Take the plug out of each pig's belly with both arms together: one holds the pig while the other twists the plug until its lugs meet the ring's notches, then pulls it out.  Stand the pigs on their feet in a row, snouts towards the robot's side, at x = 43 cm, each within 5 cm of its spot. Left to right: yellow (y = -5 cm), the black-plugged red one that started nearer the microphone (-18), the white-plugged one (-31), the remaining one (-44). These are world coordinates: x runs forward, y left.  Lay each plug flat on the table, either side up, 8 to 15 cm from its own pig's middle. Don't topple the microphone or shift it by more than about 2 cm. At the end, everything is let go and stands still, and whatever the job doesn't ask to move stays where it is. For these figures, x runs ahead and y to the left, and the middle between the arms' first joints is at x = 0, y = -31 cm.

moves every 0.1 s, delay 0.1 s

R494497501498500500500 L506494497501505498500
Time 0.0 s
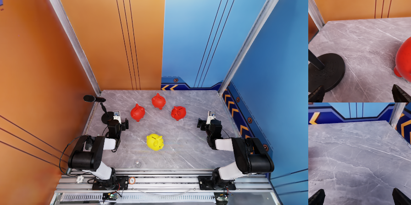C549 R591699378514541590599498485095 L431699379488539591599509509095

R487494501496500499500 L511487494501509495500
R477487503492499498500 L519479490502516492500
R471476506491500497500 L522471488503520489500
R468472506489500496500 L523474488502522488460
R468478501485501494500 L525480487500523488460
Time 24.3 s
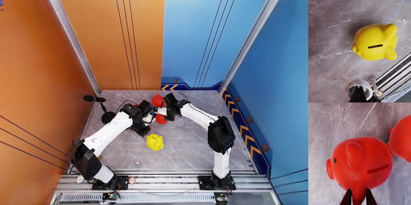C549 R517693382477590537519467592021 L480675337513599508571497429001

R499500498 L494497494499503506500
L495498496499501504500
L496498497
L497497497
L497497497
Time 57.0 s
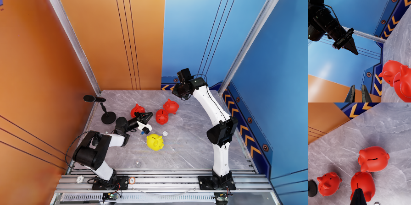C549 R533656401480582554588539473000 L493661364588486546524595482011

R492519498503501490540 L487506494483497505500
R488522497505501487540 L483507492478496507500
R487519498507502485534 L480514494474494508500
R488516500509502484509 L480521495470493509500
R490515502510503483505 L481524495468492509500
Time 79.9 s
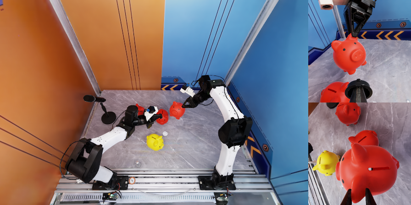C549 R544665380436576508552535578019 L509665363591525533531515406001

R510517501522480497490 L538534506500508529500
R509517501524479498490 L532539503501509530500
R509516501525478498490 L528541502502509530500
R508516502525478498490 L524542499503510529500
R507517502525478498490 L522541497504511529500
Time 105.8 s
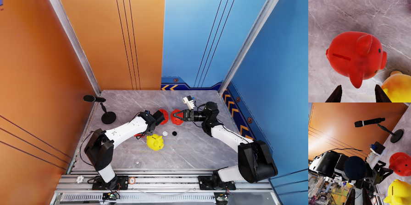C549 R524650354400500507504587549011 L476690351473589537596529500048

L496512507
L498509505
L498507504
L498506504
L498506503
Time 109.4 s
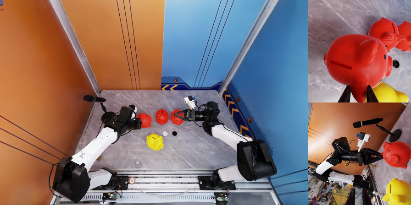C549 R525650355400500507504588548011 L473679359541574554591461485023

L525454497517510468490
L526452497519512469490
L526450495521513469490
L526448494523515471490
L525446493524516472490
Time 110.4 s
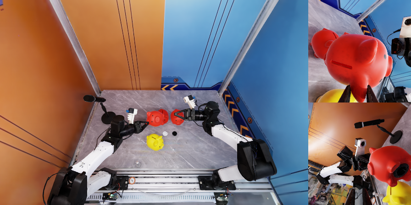C549 R525650355400500507503587549011 L487666352585520548545425452023

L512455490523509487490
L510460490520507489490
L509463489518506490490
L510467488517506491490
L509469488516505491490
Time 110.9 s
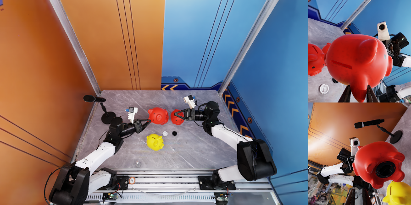C549 R525650355400500507503587549011 L490660351590505544534428439023

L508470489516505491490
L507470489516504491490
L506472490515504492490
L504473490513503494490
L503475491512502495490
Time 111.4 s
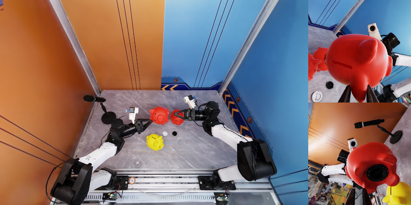C549 R525650355400500507503587549011 L492657350591498541528430434023

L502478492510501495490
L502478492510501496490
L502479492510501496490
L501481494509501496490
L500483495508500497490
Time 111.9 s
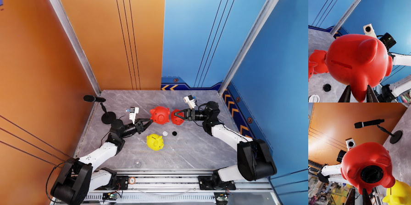C549 R525650355400500507503587549011 L493654348592494539525433430023

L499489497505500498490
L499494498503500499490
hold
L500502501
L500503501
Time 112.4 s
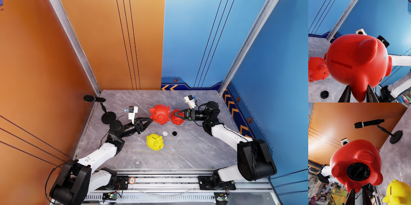C549 R525650355400500507503587549011 L493651347592490538524437426023

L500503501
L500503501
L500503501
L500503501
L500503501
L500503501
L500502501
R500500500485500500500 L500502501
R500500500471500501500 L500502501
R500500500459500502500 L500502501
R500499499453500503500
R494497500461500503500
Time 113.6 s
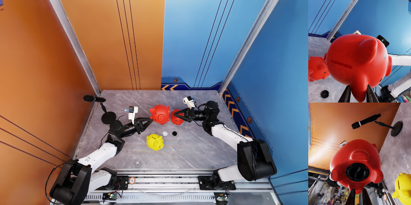C549 R525650355400501507502598519011 L493651347592490538524436427023

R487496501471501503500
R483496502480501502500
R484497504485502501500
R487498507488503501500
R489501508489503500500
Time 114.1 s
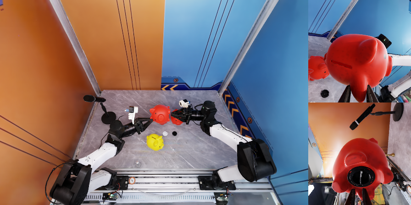C549 R520648354400500507500600492011 L493651347592490539524436427023

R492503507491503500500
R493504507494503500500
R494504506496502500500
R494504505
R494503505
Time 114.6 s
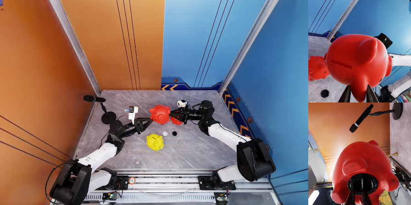C549 R517648355400501508499599485011 L493652347592490539524436427023

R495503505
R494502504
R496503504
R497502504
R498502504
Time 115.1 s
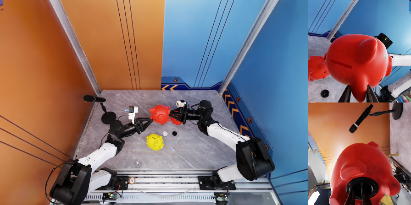C549 R516649355400501509499599484011 L493652347592490539524436427023

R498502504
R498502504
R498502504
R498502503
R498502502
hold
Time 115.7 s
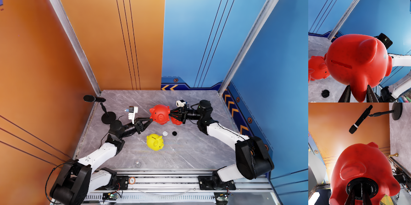C549 R516649356400501509500599484011 L492652348591491540525436428023

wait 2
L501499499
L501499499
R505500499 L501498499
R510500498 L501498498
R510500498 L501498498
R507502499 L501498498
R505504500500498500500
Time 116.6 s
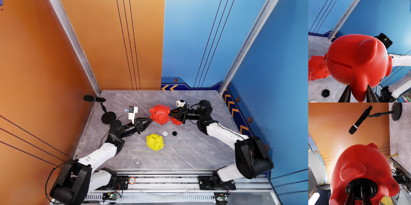C549 R516649357400501509499599484011 L492652348592491539525436428023

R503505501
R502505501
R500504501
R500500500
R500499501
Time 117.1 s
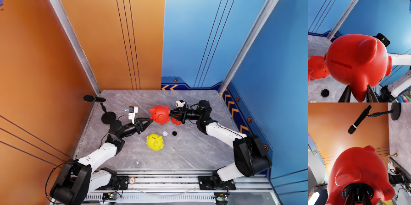C549 R516651357400501508500599484011 L493652347592491539524436427023

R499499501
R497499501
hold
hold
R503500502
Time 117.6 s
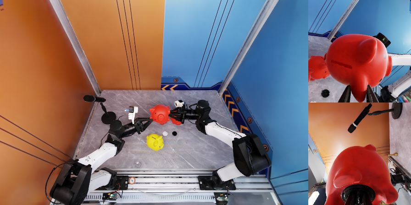C549 R514650357400501507500599484011 L493652348592491539524436427023

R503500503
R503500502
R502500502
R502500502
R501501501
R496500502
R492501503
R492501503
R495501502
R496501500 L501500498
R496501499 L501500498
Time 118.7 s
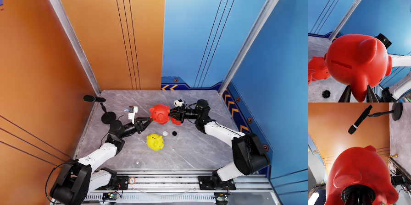C549 R514650358400501508500599484011 L492652348591490541526436428023

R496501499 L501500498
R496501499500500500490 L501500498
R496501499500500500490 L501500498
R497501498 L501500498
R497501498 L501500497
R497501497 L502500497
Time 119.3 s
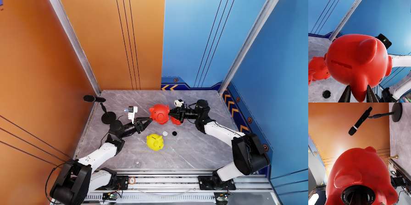C549 R513650359400501509499599484001 L492652348591490541526436428023

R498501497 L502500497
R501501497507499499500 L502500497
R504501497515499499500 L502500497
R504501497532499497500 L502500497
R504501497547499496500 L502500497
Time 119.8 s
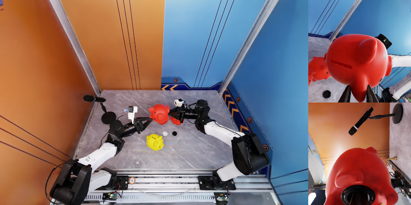C549 R513650359400501509500600495001 L492652348591490541526436428023

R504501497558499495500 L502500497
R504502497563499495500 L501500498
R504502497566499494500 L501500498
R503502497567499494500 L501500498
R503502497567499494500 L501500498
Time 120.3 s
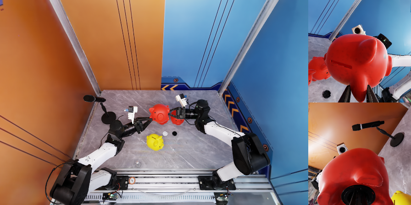C549 R513650359400500509506578562001 L492652348591490541526436428023

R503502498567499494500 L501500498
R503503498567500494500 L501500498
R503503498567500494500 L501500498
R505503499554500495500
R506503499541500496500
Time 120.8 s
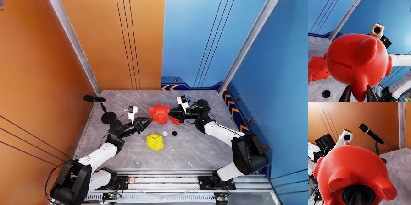C549 R513650359400500508508511599001 L492652348591491540525436428023

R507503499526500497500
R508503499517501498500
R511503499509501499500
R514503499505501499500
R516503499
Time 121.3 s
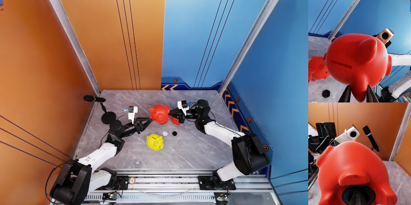C549 R514650358400500506506487599001 L492652348591490539525436427023

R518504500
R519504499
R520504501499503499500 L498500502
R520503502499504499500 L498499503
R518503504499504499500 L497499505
